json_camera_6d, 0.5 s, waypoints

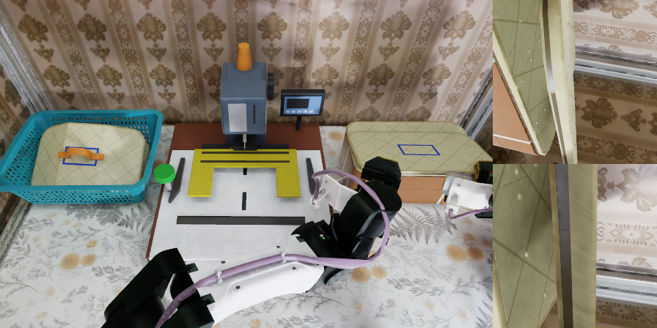R 461 13 707, 4 -53 85, -1 -85 -53, 8. L 253 33 662, 52 -49 70, 0 -82 -57, 65. Camera 704, -2 -66 -75
{"right": {"position": [0.461, 0.013, 0.707], "rotation": [-0.999, -0.015, 0.036, -0.006, -0.849, -0.528], "gripper": 0.008}, "left": {"position": [0.253, 0.033, 0.662], "rotation": [-0.852, -0.298, 0.430, -0.001, -0.821, -0.571], "gripper": 0.065}}

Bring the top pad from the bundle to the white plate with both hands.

{"right": {"position": [0.461, 0.014, 0.708], "rotation": [-0.999, -0.018, 0.035, -0.003, -0.853, -0.522], "gripper": 0.000}, "left": {"position": [0.281, 0.020, 0.716], "rotation": [-0.859, -0.290, 0.421, 0.011, -0.834, -0.551], "gripper": 0.065}}
